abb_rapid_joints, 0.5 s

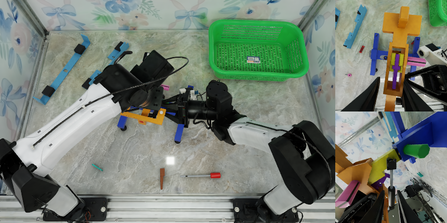R joints 32 100 43 42 -49 109, 298 27 171, 15 97 -17, -53 -7 -85, 27. L joints -43 99 96 -67 -15 -31, 314 68 215, 41 -4 -91, -17 -99 -3, 45. Camera -2 0 844, 39 1 -92, 0 -100 -1
T_ROB_R: MoveAbsJ [31.9,99.7,42.9,42.4,-48.6,109.2], vmax, fine, tool0;
T_ROB_R: g_MoveTo 26.7;
T_ROB_L: MoveAbsJ [-43.4,98.7,95.6,-67.0,-14.8,-30.8], vmax, fine, tool0;
T_ROB_L: g_MoveTo 45.3;

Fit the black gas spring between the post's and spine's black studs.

T_ROB_R: MoveAbsJ [31.9,99.7,42.9,42.4,-48.8,108.8], vmax, fine, tool0;
T_ROB_R: g_MoveTo 27.4;
T_ROB_L: MoveAbsJ [-43.5,98.6,95.4,-66.4,-13.6,-30.3], vmax, fine, tool0;
T_ROB_L: g_MoveTo 45.2;
